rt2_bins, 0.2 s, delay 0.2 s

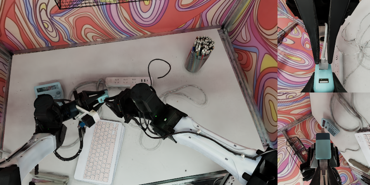R 349 71 201, 42 80 -43, -58 -13 -80, 13. L 381 93 175, 31 -95 -9, -57 -11 -81, 26. Camera 149 -10 792, 35 -5 -94, -15 -99 0

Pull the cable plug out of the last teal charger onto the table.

0 123 128 134 130 127 132 255 133 133 124 130 130 134 255
